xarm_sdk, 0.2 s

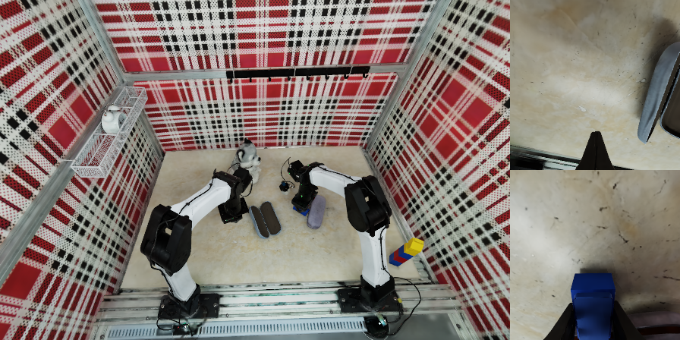R 360 -134 28, -1 -1 -100, 77 -64 -1, 31. L 273 148 103, 1 -1 -100, 32 -95 2, 0. Camera -135 68 881, 65 0 -76, -3 -100 -2
right.set_servo_cartesian([360.3, -134.3, 28.3, -179.6, 0.8, 50.5])
right.set_gripper_position(278)
left.set_servo_cartesian([272.9, 148.1, 103.4, 179.1, -0.2, 18.5])
left.set_gripper_position(0)

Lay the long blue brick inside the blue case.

right.set_servo_cartesian([356.5, -127.1, 74.2, -179.1, 2.4, 48.5])
right.set_gripper_position(228)
left.set_servo_cartesian([272.9, 148.1, 103.4, 179.2, -0.3, 18.5])
